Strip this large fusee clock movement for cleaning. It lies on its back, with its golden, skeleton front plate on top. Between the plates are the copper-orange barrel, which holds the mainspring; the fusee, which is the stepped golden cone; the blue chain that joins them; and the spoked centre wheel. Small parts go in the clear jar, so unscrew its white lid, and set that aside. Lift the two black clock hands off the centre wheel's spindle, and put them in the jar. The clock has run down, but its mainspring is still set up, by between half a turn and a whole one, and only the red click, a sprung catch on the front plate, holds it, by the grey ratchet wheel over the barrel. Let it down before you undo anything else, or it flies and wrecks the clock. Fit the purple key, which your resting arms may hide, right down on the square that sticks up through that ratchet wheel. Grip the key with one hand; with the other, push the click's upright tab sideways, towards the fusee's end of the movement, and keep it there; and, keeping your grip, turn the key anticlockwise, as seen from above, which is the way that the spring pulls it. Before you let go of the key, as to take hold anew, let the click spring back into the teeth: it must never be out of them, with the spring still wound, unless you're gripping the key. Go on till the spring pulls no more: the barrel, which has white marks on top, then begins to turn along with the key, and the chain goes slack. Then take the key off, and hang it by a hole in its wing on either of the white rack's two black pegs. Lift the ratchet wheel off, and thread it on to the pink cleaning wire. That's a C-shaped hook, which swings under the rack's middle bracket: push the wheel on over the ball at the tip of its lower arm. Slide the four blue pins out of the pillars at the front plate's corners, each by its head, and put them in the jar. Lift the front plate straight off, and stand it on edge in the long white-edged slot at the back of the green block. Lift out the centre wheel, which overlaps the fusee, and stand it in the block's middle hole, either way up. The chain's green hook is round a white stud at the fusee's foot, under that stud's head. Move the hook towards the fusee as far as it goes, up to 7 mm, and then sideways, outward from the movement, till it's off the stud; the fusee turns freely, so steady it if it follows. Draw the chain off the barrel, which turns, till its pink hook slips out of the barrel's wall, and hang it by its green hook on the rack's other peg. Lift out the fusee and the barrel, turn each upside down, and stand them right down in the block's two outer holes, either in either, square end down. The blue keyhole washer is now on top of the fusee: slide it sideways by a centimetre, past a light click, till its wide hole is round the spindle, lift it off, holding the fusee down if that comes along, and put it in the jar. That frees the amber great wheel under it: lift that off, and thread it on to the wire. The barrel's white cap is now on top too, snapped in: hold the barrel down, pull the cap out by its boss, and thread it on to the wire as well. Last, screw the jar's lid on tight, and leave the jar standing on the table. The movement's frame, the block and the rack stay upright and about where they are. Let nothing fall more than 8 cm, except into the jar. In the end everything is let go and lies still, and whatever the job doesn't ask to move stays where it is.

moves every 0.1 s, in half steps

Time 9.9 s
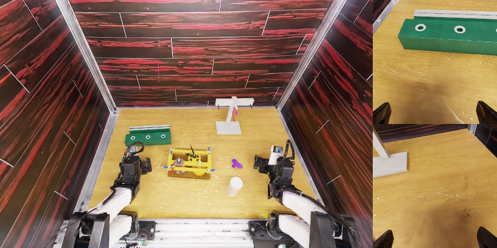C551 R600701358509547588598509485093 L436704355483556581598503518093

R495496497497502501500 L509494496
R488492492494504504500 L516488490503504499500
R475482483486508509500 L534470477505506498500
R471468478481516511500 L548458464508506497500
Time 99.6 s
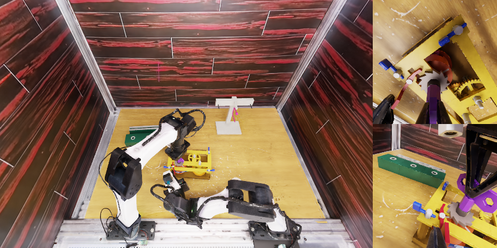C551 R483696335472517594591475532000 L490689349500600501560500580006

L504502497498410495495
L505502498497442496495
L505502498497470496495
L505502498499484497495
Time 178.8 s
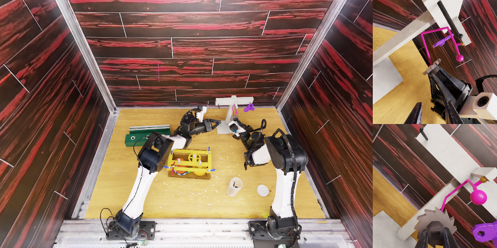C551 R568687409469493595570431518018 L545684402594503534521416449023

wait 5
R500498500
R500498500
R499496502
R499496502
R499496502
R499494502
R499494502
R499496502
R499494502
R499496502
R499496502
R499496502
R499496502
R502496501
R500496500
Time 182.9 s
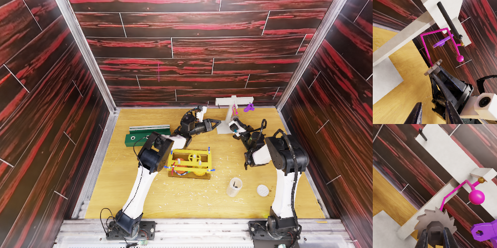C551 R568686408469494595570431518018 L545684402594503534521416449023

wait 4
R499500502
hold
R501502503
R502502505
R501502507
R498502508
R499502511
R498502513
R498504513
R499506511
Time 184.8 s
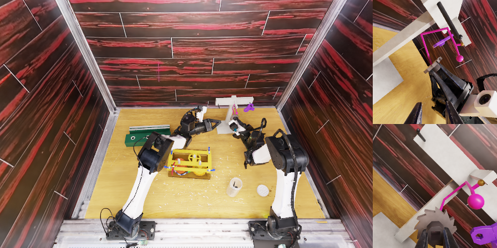C551 R568686410469493595570431518018 L545684402594503534521416449023

R498506504
R500506500
R501504498
R499504497
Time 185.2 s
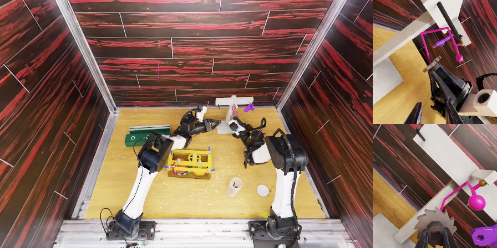C551 R568686410469493595570430517018 L545684402594503534521416449023

R499504497
R499504497
R499504497
R501504498
R501504498
R499504497
R499504497
hold
R501502498
R499502497
R498500495
R497498492
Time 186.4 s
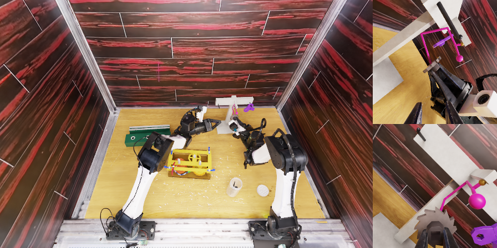C551 R568686410469493595570431517018 L545684402594503534521416449023

R497496489
R497490489
R497488487
R500486487
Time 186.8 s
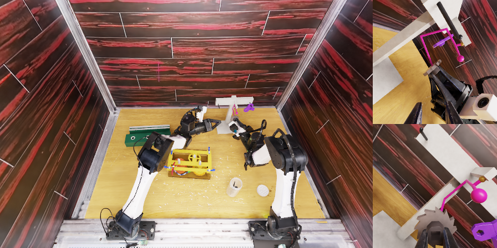C551 R568687408469493595570430517018 L545684402594503534521416449023

R500486487
R500486487
R500486487
R501484485
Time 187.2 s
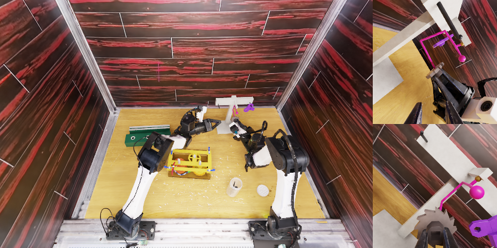C551 R568686406469493595570430517018 L545684402594503534521416449023

R499484484
R500484487
R499484488
R497486492
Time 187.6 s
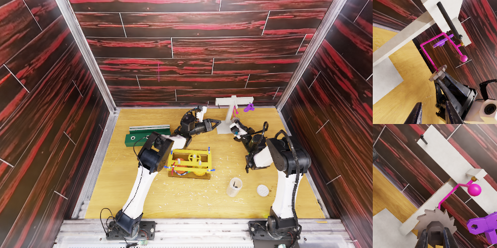C551 R569686404469493595570431517018 L545684402594503534521416449023

R497486492
R498488495
R497488496
R496488498
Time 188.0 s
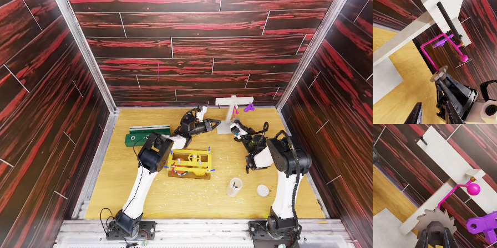C551 R569686404469493595570431517018 L545684402594503534521416449023

R496488498
R496488498
R498490499
R500496500
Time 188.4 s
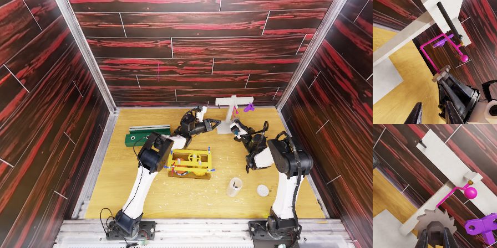C551 R568684404469493595570431518018 L545684402594503534521416449023

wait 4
R502498501
R502500501
R504502500
R504504500
R506506501
R505506503
R504506502
R501506503
R503508504
R503506504
R504506502
R503508504
R503506504
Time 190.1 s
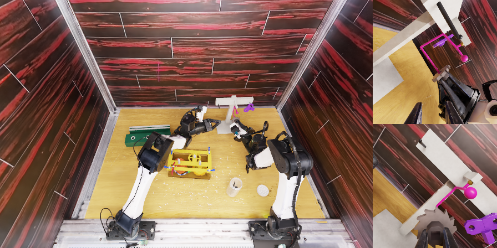C551 R568684404470493595570431517018 L545684402594503534521416449023

R501508503
R499506502
R501504503
hold
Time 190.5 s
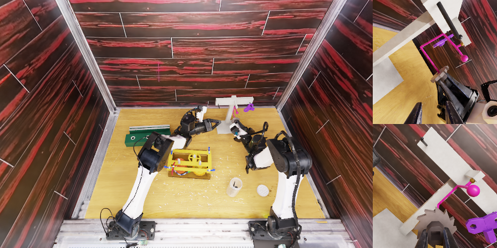C551 R568685404470493595570431517018 L545684402594503534521416449023

hold
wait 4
R500502500
R499502502
R498504504
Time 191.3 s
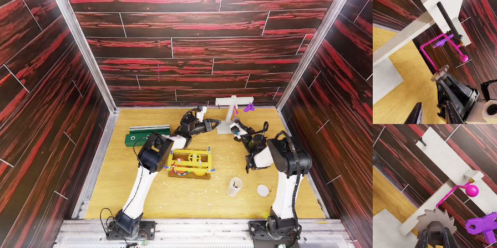C551 R568685404470493595570431517018 L545684402594503534521416449023

R500504504
R499504506
R499504506
R500502509
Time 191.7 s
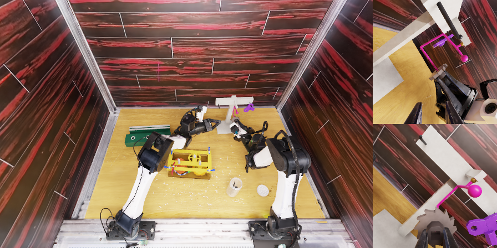C551 R568686405470493595570431517018 L545684402594503534521416449023

R499504511
R499504511
R499506511
R500508509
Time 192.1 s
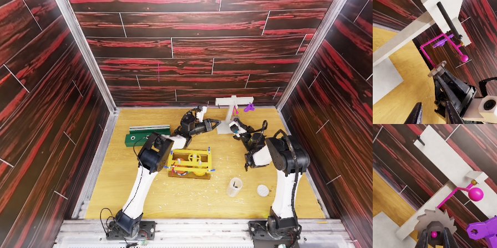C551 R568685407470492595570430516018 L545684402594503534521416449023

R500510509
R501510507
R500510504
R501510503
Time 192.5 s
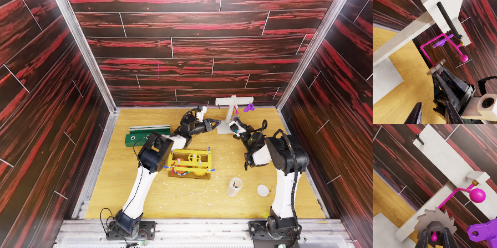C551 R568685408470491595570430516018 L545684402594503534521416449023

R501510503
R501508503
R499508502
R499508502
R500506500
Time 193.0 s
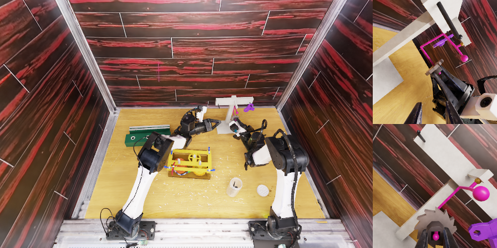C551 R568686408470493595570430517018 L545684402594503534521416449023

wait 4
R500500500
R499500502
R498500504
R498500508
R496500512
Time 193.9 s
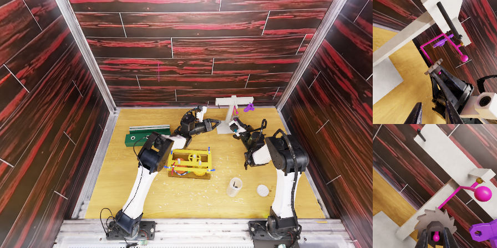C551 R568686409470493595570431517018 L545684402594503534521416449023

R497500514
R496502516
R497504519
R497506519
